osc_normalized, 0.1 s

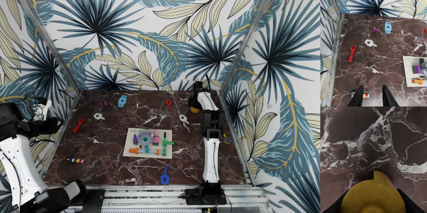R 558 -337 32, 31 -12 -94, -33 -94 1, 67. L 256 380 306, 68 -14 -72, -4 -99 15, 28. Camera -113 -65 890, 62 -1 -79, -1 -100 1

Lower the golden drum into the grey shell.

[-0.001, 0.002, -0.003, 0.000, 0.000, 0.000, -0.20, 0.043, -0.016, 0.083, -0.046, -0.021, 0.005, 0.39]
